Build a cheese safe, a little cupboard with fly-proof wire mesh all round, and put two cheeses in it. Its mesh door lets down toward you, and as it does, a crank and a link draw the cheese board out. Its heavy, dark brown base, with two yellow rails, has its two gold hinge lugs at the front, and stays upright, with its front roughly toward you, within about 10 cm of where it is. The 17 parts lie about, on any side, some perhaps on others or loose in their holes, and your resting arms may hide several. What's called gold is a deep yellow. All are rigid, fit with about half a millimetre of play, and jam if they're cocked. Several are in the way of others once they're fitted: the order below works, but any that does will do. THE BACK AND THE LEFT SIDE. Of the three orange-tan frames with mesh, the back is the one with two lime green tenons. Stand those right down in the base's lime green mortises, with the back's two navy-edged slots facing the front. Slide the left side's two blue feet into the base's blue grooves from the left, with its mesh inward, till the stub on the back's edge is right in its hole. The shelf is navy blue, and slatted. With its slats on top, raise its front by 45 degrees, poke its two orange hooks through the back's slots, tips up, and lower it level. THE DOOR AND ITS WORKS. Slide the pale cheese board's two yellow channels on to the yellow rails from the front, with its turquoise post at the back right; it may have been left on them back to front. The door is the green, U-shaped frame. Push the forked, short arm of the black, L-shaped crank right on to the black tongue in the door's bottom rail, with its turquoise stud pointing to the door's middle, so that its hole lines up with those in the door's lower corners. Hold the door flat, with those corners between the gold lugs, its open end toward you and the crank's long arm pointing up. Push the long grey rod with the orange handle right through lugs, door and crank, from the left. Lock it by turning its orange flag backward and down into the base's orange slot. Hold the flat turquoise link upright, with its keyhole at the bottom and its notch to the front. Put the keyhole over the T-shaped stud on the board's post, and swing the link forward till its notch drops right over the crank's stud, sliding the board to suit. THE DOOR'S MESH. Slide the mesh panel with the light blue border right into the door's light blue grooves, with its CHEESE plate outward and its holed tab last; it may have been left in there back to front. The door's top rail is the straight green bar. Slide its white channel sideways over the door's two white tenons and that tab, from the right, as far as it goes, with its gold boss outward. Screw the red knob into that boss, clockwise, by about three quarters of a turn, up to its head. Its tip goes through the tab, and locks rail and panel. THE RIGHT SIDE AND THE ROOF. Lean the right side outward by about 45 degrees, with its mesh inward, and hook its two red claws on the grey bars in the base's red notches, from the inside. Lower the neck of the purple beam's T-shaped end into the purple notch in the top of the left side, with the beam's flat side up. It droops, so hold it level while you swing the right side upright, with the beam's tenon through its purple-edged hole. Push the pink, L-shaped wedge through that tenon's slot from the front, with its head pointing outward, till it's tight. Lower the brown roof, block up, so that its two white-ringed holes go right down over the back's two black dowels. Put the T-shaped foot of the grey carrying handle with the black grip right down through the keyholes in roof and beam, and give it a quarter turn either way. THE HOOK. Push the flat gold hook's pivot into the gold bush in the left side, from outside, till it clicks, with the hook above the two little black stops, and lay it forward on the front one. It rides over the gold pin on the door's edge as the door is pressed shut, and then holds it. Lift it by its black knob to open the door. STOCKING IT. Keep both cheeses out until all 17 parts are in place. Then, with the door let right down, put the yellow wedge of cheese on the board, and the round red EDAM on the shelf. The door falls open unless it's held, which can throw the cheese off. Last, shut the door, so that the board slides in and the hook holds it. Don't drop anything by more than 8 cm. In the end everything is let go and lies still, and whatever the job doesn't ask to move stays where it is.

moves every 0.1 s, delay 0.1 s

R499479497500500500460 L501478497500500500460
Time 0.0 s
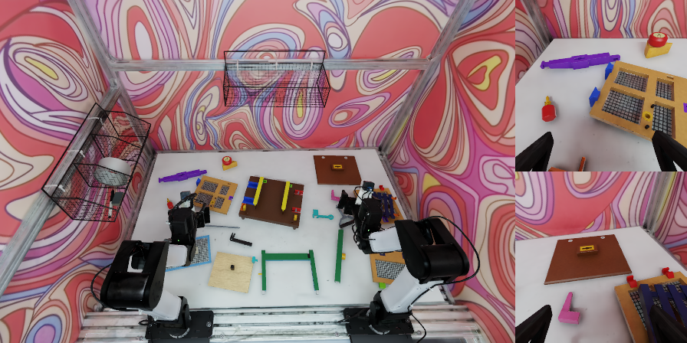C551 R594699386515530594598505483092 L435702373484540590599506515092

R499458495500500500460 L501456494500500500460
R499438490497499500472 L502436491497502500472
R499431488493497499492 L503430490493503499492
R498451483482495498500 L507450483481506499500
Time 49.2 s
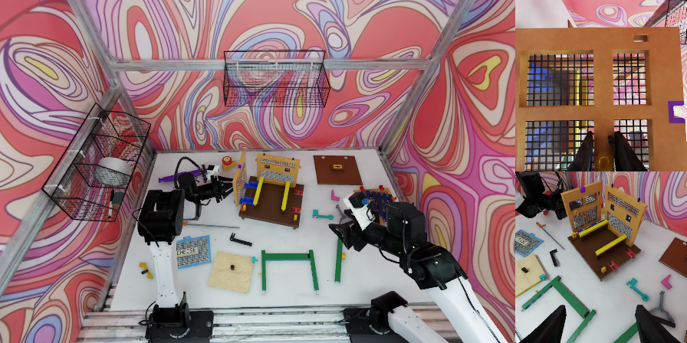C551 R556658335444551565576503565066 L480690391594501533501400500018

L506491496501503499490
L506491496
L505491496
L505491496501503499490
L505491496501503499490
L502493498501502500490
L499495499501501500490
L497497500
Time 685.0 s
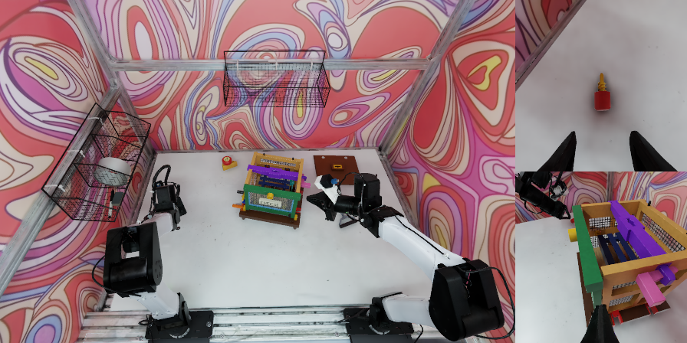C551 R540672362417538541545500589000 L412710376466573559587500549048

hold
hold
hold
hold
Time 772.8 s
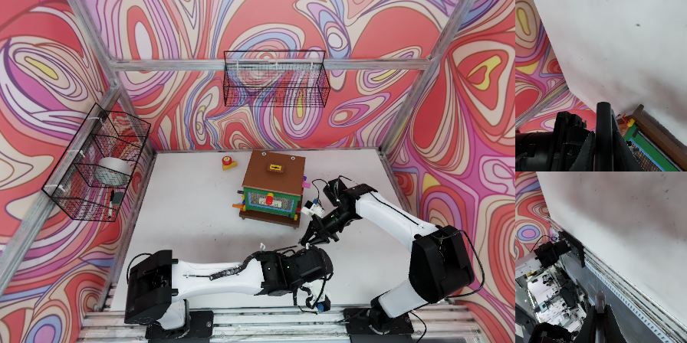C551 R534686328428562469565576501008 L543681316554568550425565493015

hold
hold
R500501500500500500527
R500501500500500499527
R500501500500500500520
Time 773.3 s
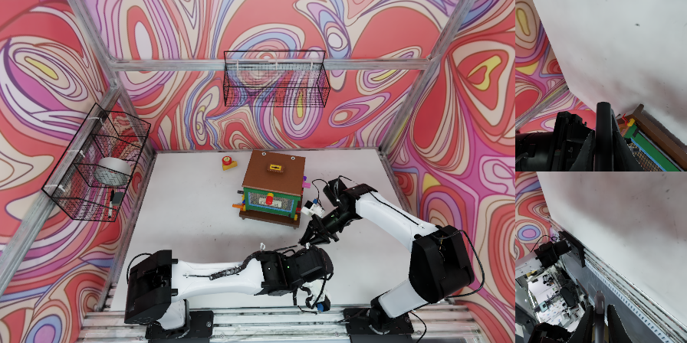C551 R534686328428563469566575501033 L543681316554568550424565494015

hold
L499502501
L499502501
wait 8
L500502500
L499502500
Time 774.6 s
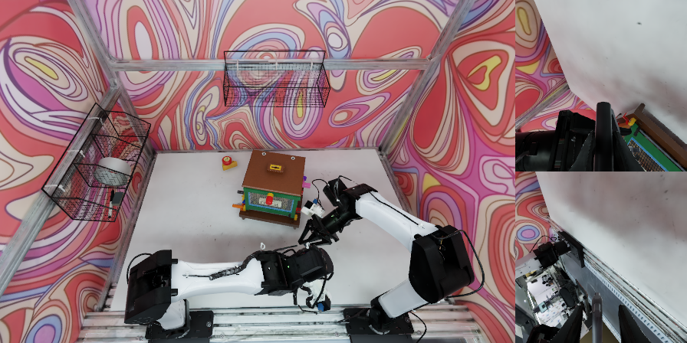C551 R534686328429563469566575501034 L543681316554567550424565494015

L499502500
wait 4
R516487506501500500500 L489488503498494496490
R532474513 L478477506496487493490
R536467515509499498500 L471468511494482490490
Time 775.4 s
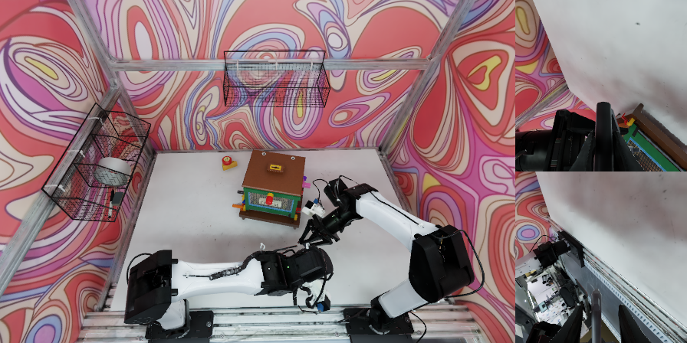C551 R536685329428563470566575501034 L542681316554568551425566492015

R531468508516495497500 L468462515494478488490
R520478495519492494500 L469465520493476488490
R515481492523492493500 L472468522493476488490
R513482496525493493500 L475467523494476486490
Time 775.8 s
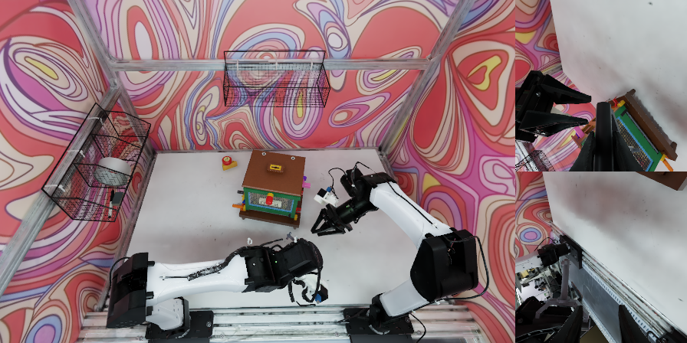C551 R544677333429567478566574513034 L533672321549565558437572472015

R513485500526495493500 L476465523494476485490
R512489502527496493500 L477465524495476484490
R511492503527497493500 L478465525495477484490
R510491504527497493500 L479466526496477484490
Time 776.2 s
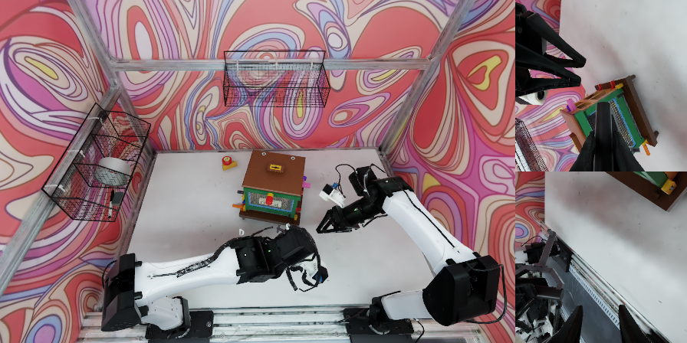C551 R547673332431572490567568530034 L527665327544563564452577457015

R510490506528498493500 L480467526496477484490
R510490508529499493500 L481467526497477483490
R510490509529499493500 L482468527497477482490
R510488510529500493500 L482470528497477482490
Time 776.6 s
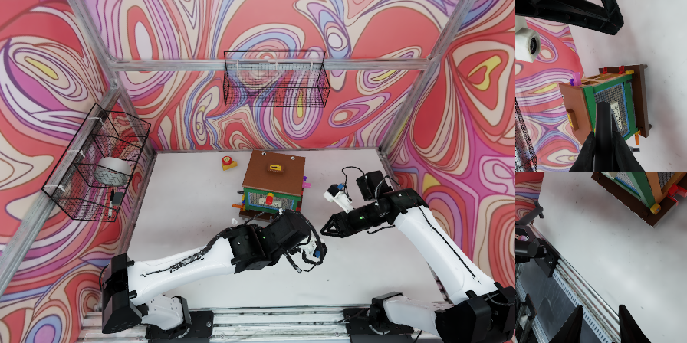C551 R549670331435575508569554548034 L521658336536559572477581445015

R510487511529501494500 L483471528498477482490
R510486512530502494500 L486474529498478483490
R510485512530503495500 L488477530498478483490
R510483513530503495500 L489480532498478483490
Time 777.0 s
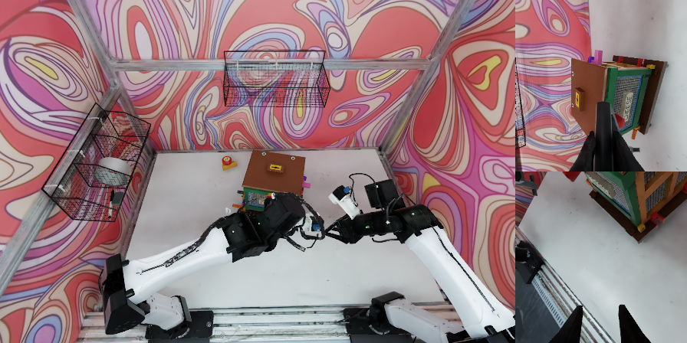C551 R551668331437574524570541558034 L518651344531555578501581442015

R510482514530504496500 L489480532499478483490
R510481515531505496500 L489480533499478483490
R510480515531506497500 L490479533500478482490
R510478515531506497500 L491480534501478482490
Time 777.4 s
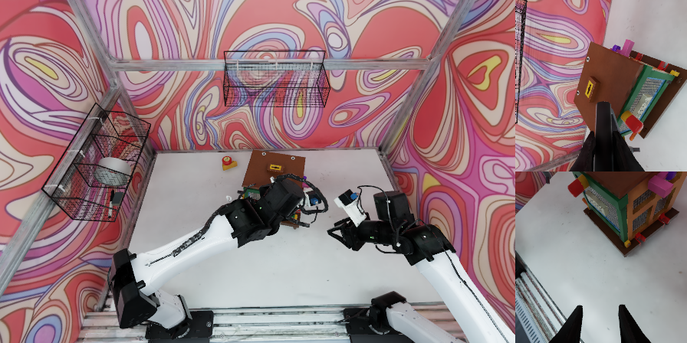C551 R554666332439567542572525565034 L515647354522552582525578443015

R510476516532507498500 L492482534501479482490
R508478515525506498500 L493483535501479482490
R506481514518506499500 L493483536502479481490
R504481514512505500500 L494484537503479481490
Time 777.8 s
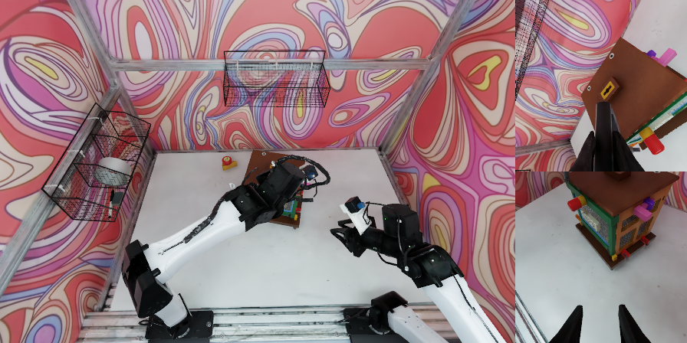C551 R555664332441557557574509567034 L513643365513549586549572451015

R503486512509504500500 L495485538503479481490
R503488510508504500500 L497486539504479482490
R503488509507503500500 L498488536504481483490
R503490507506503500500 L497491528503484486490
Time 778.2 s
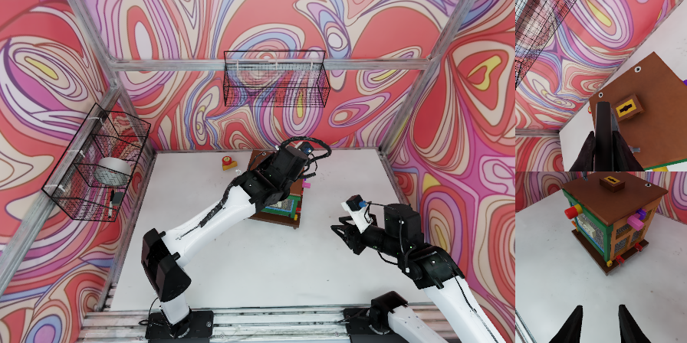C551 R556662334442554562575505566034 L514640379503545589571562467015

R502492504504502500500 L498493522503487489490
R501494502 L499494519502489491490
R500496500 L499495517502491493490
R500497499 L498496515502492494490
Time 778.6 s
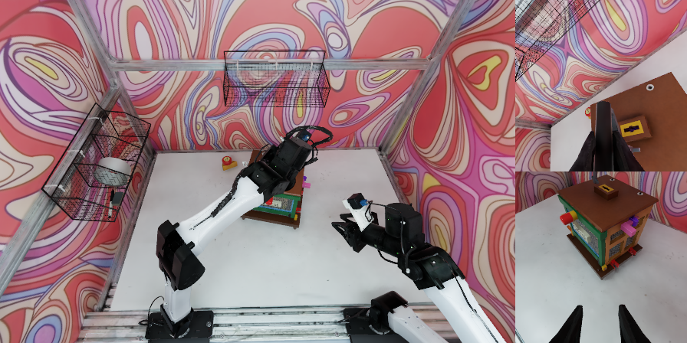C551 R556660336444552564576503564034 L515639385498543590580555475015

R500498499 L497497512502493496490
R500498499 L498496511502494496490
L498496511502494496490
L498496512501494497490
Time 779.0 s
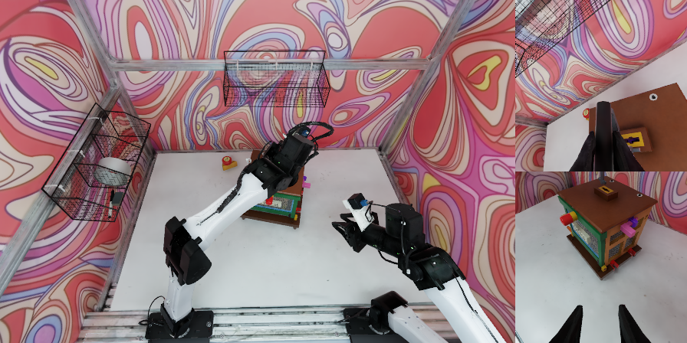C551 R556660336444552565577502564034 L516640388496542590583552479015

L497496510501494497490
L496497507501496498490
L495498504501497500490
L495498503
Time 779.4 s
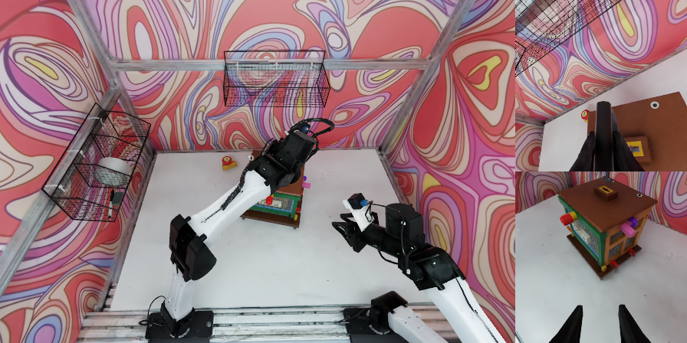C551 R556660336444552565577502564034 L516639390495542591585550482015

L495498502
L496498502
L496498502
L497498502
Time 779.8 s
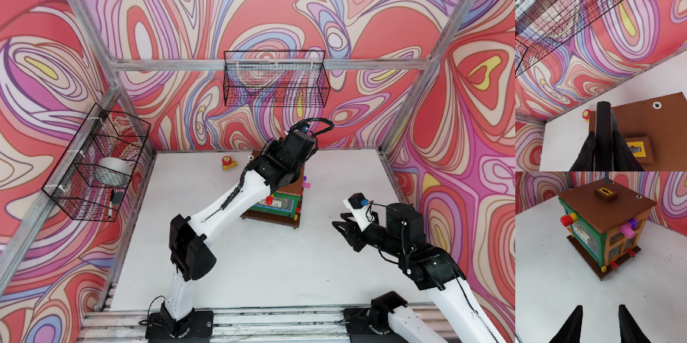C551 R556660336444551565577502564034 L515639391493541591585550483015

L499499501
hold
hold
hold
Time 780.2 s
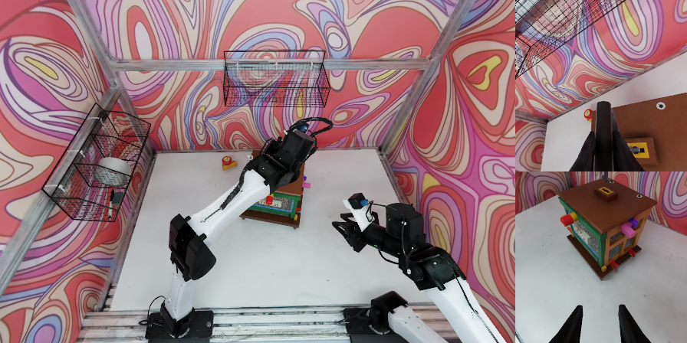C551 R556660335444551565576502564034 L514639391492541591585550484015

hold
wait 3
L500504500499500499490
L500507500
L500509501498499499490
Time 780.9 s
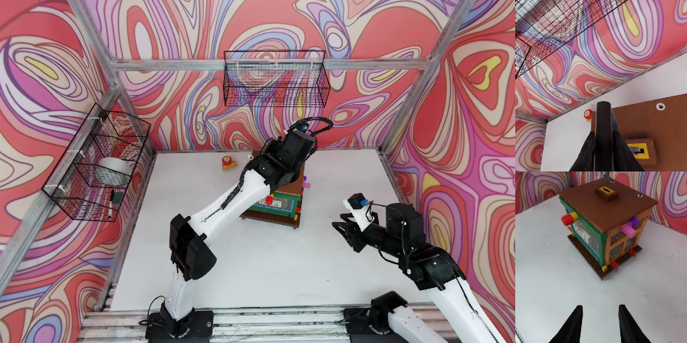C551 R556660335444551564576503565034 L515639391492541591585550484015

L499512501
L499515501497499499490
L498516501497500499490
L498515501497500500490
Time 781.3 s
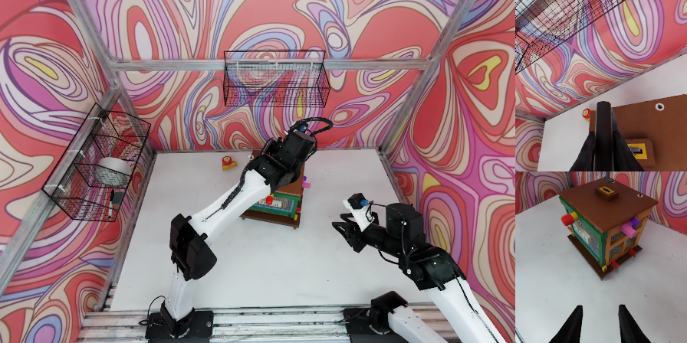C551 R556660335444551564576503565034 L515640391492542591586549485015

L499513501
L500507500
L501506500
L501506500
L501506500
L501506500
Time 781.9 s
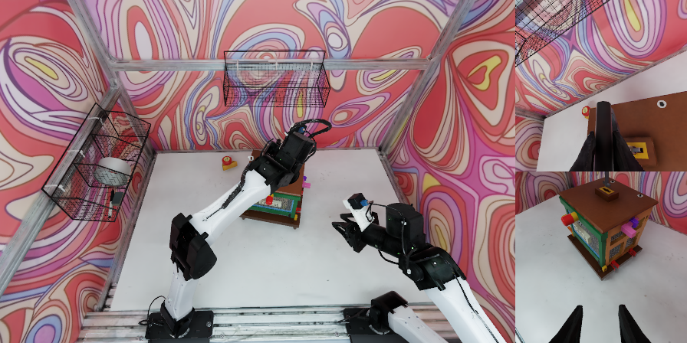C551 R556660335444551564576503565034 L514643391491543590586549485015

L501503500
hold
L500497500
L500497500
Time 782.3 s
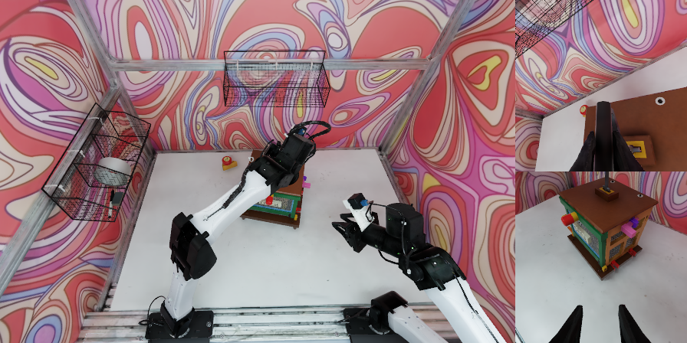C551 R556660335444551564576503565034 L514645392492544589586549484015

L499497500
L499497499
L499497499
L499497499
L499497499
L499497499
L499497499
L499497499
L499497499
L499497499
L499497499
L499497499
L499497499
L499498499
hold
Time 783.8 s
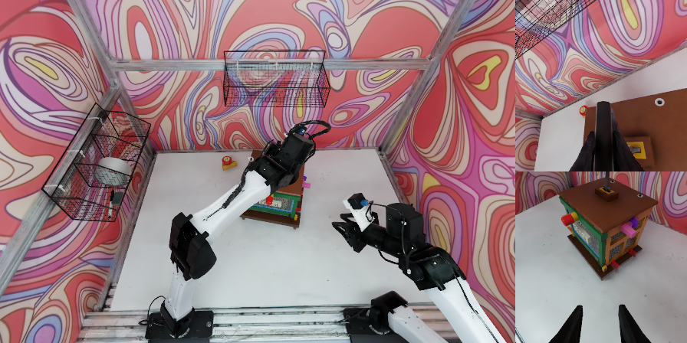C551 R556660335444551564576503565034 L514644392492544589586548484015

hold
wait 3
L500502500
L500504500
L500504500
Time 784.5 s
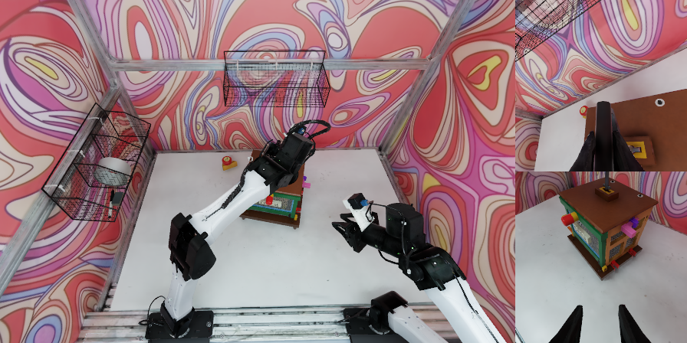C551 R556660335444551564576503565034 L514644391492544589586548484015

L500504500
L501502500
L500502500
L500503500
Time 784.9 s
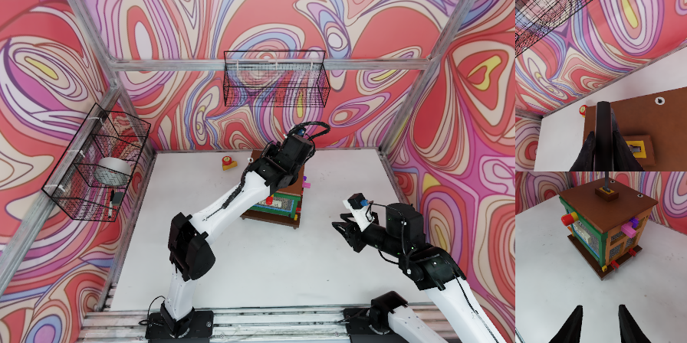C551 R556660335444551564576503565034 L514645391492544589586548484015

L500504500
L500504500
L500505500
L500505500
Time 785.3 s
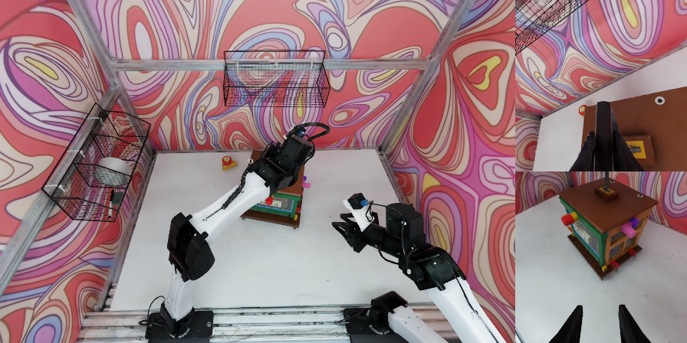C551 R556660335444551564576503565034 L514646391492544589586548484015

L500504500
hold
hold
hold
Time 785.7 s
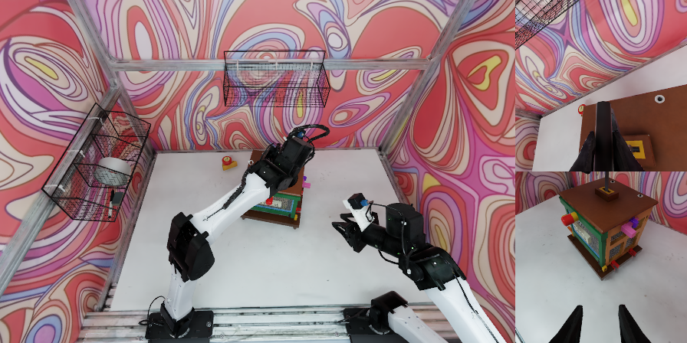C551 R556660335444551564576503565034 L514647392492544589586548484015

hold
L500503500
L500507499499501500490
L500511499
L501514499498501501490
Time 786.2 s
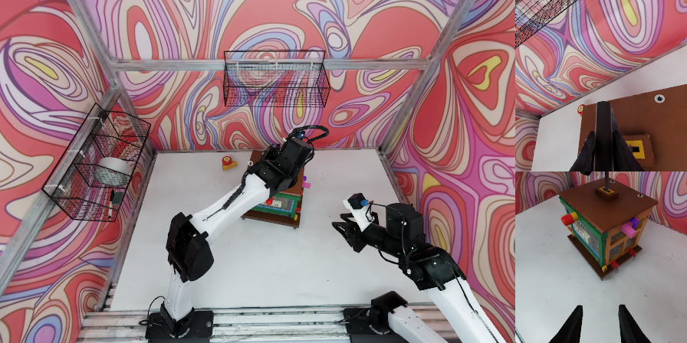C551 R556660335444551564576503565034 L514648391492544590586548484015

L501512499497501501490
L501513499497501502490
L501515499497501502490
L501519499497501502490
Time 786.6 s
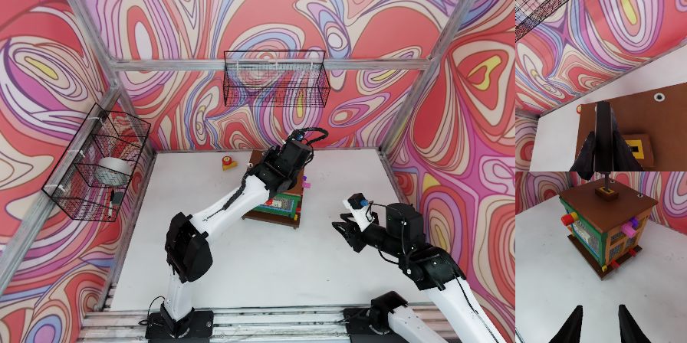C551 R556660335444551564576503565034 L514650391492544590586548484015

L501519499498501501490
L500519498497501502490
L500518498498501502490
L500517498498501502490
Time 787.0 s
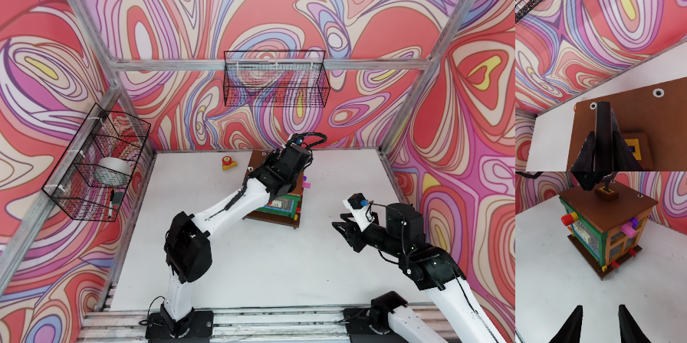C551 R556660335444551564576503565034 L514654391492544590586548484015

L500518498497501502490
L501517498497501502490
L501517498497501502490
L501516498497501502490
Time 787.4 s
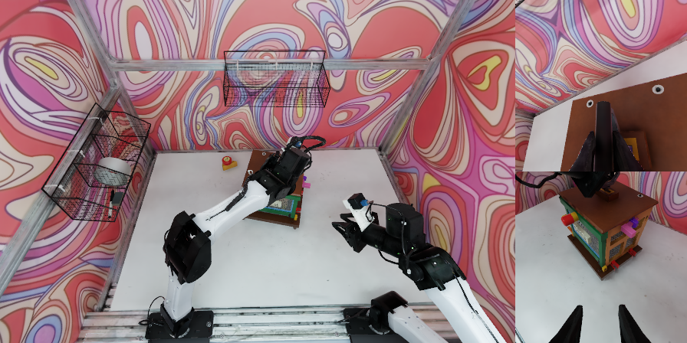C551 R556660335444551564576503565034 L514657391492544590587547484015

L501513498497501502490
L500510498497501502490
L500506499499501501490
L500502499500501500490
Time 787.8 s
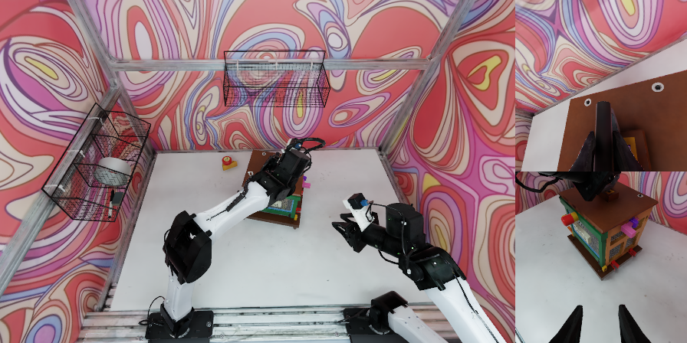C551 R556660335444551564576503565034 L514658391492544590587547484015

L501501499
L501502500
hold
hold
L501502500
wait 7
L501501500499507501490
L502501500499514501490
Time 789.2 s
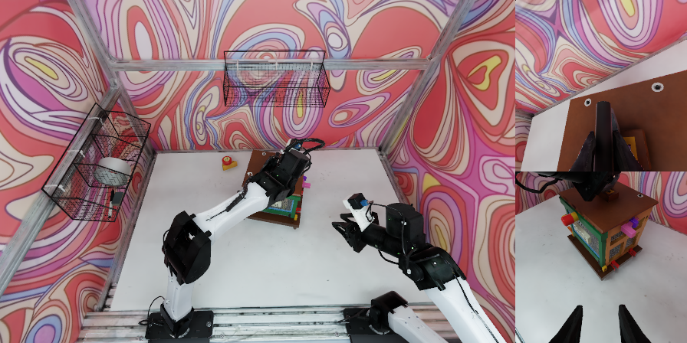C551 R556660335444551564576503565034 L514658391494543590586547483015

L502501500500520500490
L503501499500523501490
L504501499501524502490
L504501499501524503490
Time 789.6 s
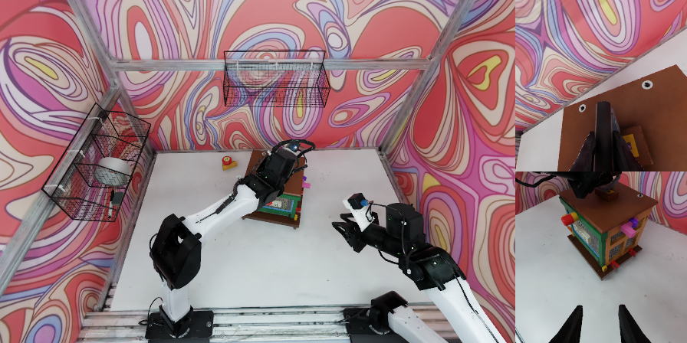C551 R556660335444551564576503565034 L514658391510544589583545468015

L505501499501524503490
L505501499501524503490
L504501499501525502490
L504500498501525502490
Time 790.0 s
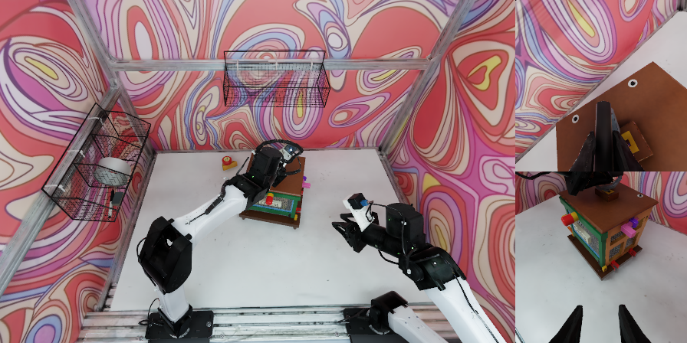C551 R556660335444551564576503565034 L515658391531544585573546450015

L504500498501525502490
L504501498501525502490
L504500497502525501490
L503500497502525501490
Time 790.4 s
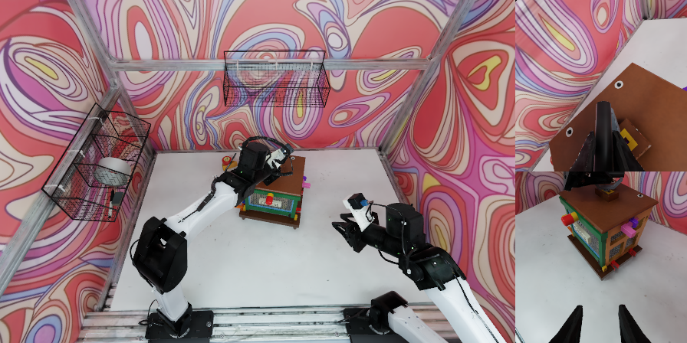C551 R556660335444551564576503565034 L515658391552544573557546432015

L503500497502525501490
L503501498501525501490
L503501498500525501490
L503501499500525501490
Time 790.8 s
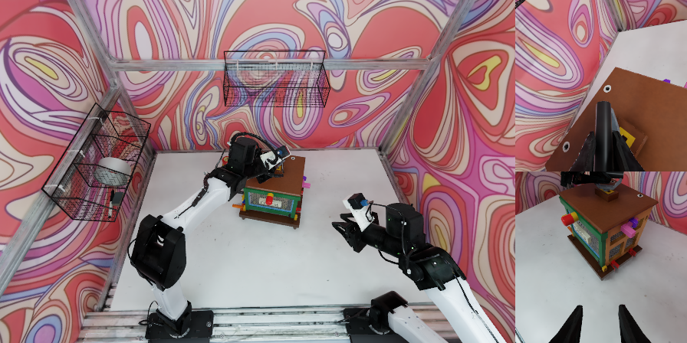C551 R556660335444551564576503565034 L515658391566543561541547422015

L502501498500525501490
L502501498500525500490
L502501498500525500490
L502501497501525500490
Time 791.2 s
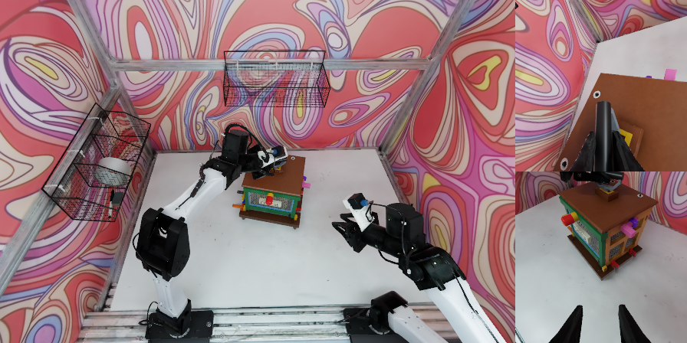C551 R556660335444551564576503565034 L516658391578544544522546414015

L502501497501525500490
L501501497501525499490
L501501497500526499490
L500501496501526498490
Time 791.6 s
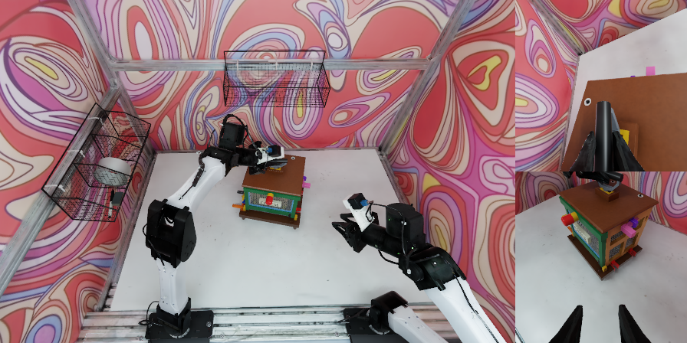C551 R556660335444551564576503565034 L516658390587545521498546411015

L500501496501519498490
L499501497502512498490
L500501498501506498490
L500501499500504498490
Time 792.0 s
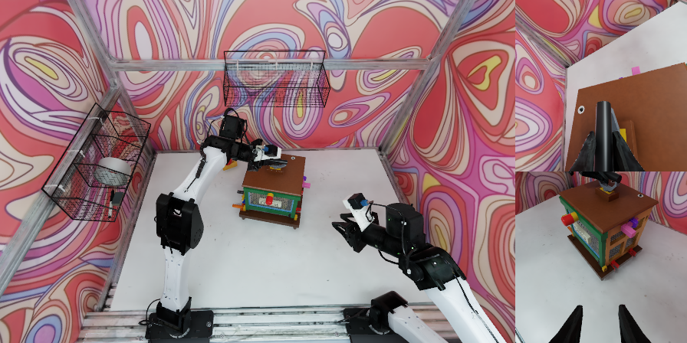C551 R556660335444551564576503565034 L516658390589545510486547413015

L500501500498503498490
L500501500498502498490
L500501500498502498490
hold
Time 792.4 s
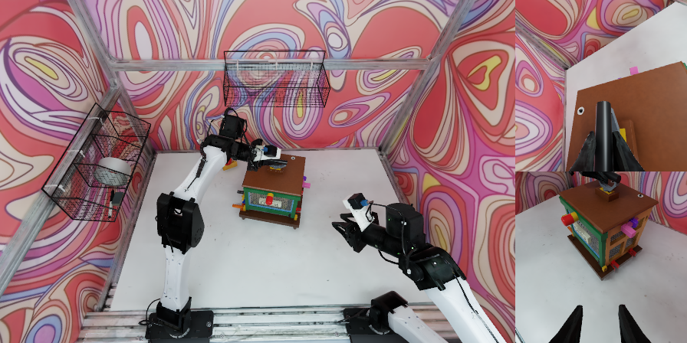C551 R556660335444551564576503565034 L516658390589544508484548414015

hold
hold
hold
hold
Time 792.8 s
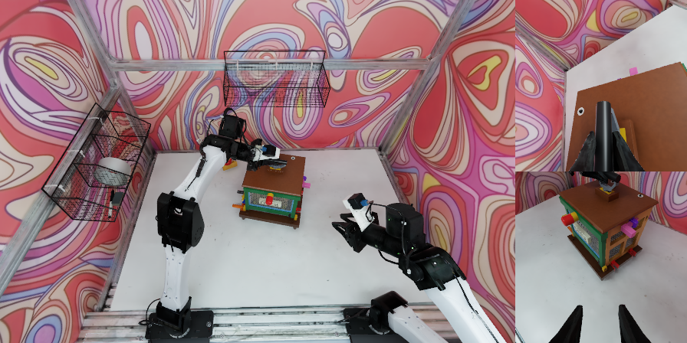C551 R556660335444551564576503565034 L516658390590543507484548413015

R492501503494504501509 L502501499500499501490
R483502505488508501509 L504501498501498502490
R477503508483513501505 L504501498501498502536
R479504511481518500500 L503501499501498502536
R487505512483521499500 L487494498501496503527
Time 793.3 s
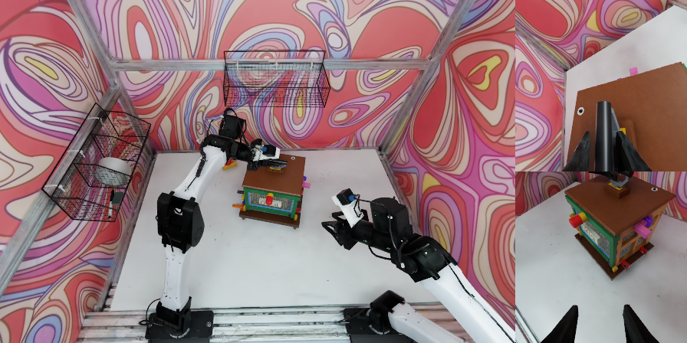C551 R548660336444558559577510563043 L516658390590543507484547413035

R491504511485521499500 L474487496500494504500
R493505509487521498500 L464481492499493504500
R489503508487522497500 L459476487496488506500
R484503509487523496500 L462476480493484508500
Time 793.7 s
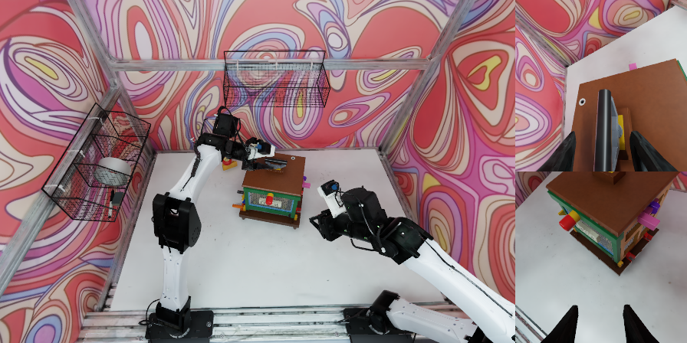C551 R540661339455570556586518547043 L508654390589544511489545411049

R481505511487525494500 L467483476490481509500
R481507512489527493500 L469490477488478510500
R481507512492529491500 L468497480487476509500
R481507512494530490500 L467500483487475509500
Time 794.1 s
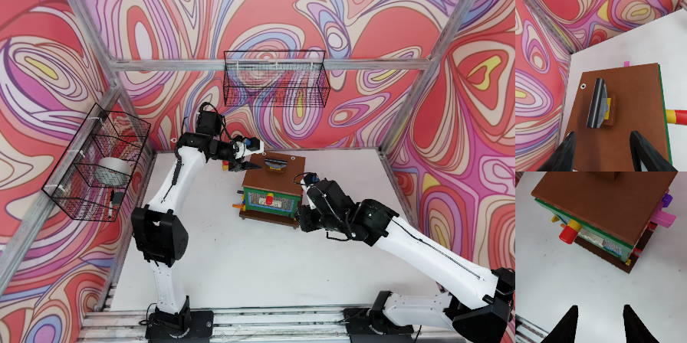C551 R530662343467578553594519530043 L500647383585549519500537407049

R480506513498530489500 L464502485488474509500
R481507514501530488500 L465501486489473508500
R481507514506529488500 L465503485489473507500
R481506514510528487500 L465503485489472507500
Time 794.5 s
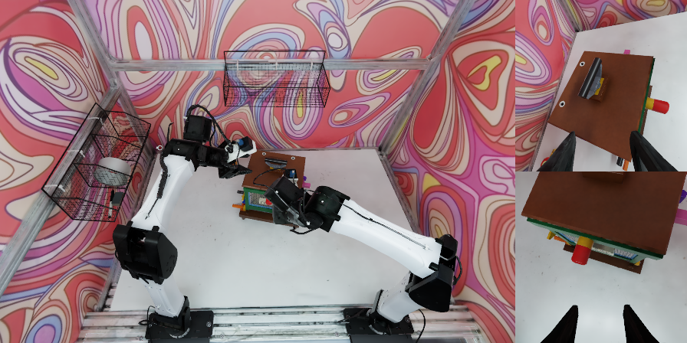C551 R516663347486582556599512507043 L491646377577557530518526405049

R482505514515526488500 L464504485490472506500
R482502515518524488500 L464505485490471506500
R497501510515518490500 L463507485491471505500
R509498507511512491500 L463507486492471505500
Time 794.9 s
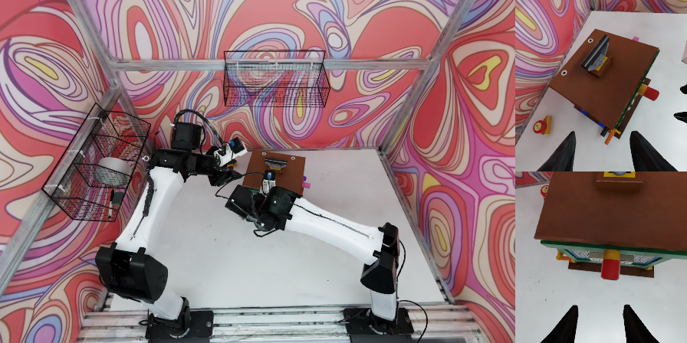C551 R503666351503576565599507487043 L482646371566563541540517410049

R519496504507508493500 L462509486492471504500
R517494503506505493500 L463509486493470504500
R514495503504504494500 L462511486493470503500
R513496502504503494500 L462511486494470503500
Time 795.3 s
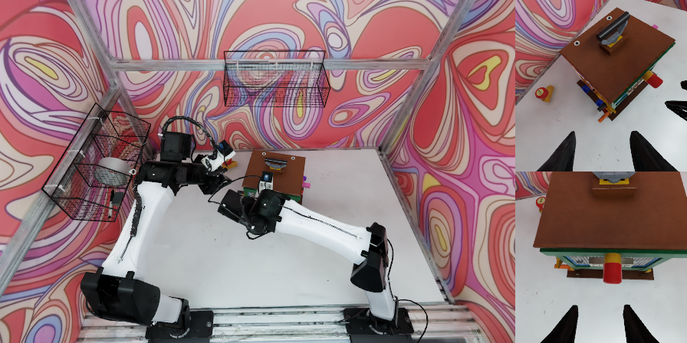C551 R503666352509572569598505481043 L472647365553568551563509423049

R511497502503502495500 L461511487495470503500
R507498501502501496500 L462512486495470502500
R504499500 L462513486496470502500
R502500500 L461514486497469502500
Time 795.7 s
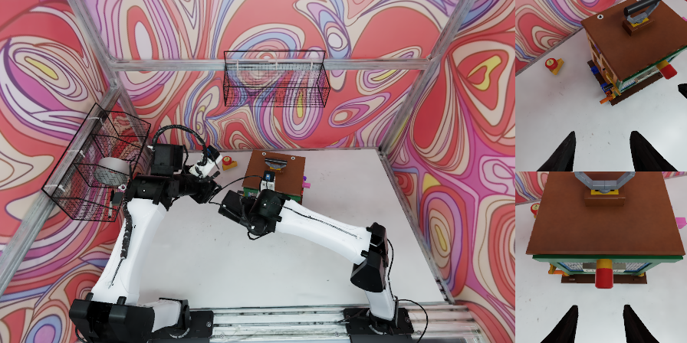C551 R506665352513570570598502479043 L464650360542570558578505438049

L461515486498469501500
L461514487499469501500
L462514489500470501500
L465512492502473501500
